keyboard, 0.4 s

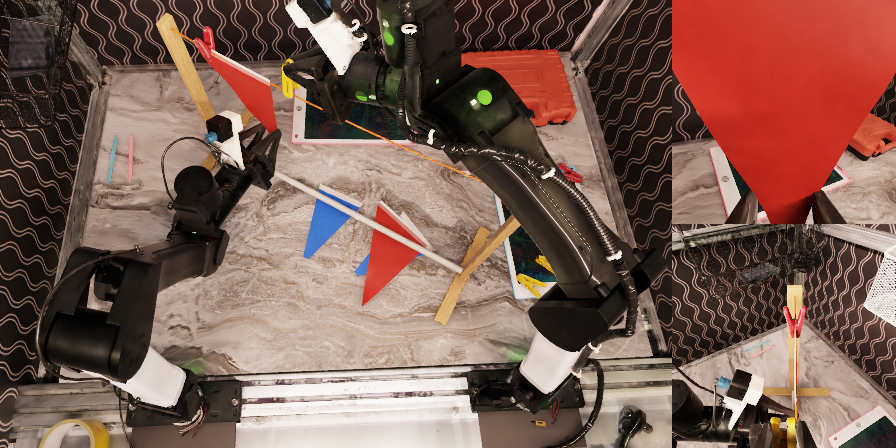R -54 458 396, -83 34 44, 47 4 88, 14. L -125 675 439, 51 0 86, 84 -24 -49, 34. Camera 866, -1 93 37, 100 1 0

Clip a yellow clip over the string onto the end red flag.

R> a12 f12 w6 x14 L> x6
